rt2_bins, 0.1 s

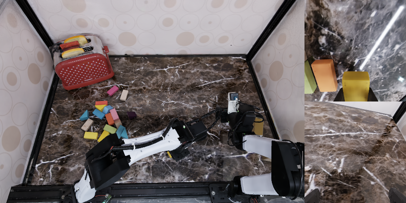R 376 -343 63, 86 -12 -49, -3 -98 19, 93. L 167 -67 50, 1 -4 -100, -88 -47 1, 28. Camera -13 44 836, 48 -2 -88, -2 -100 1

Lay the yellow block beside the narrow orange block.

0 128 128 128 128 128 128 0 128 128 128 128 128 128 198
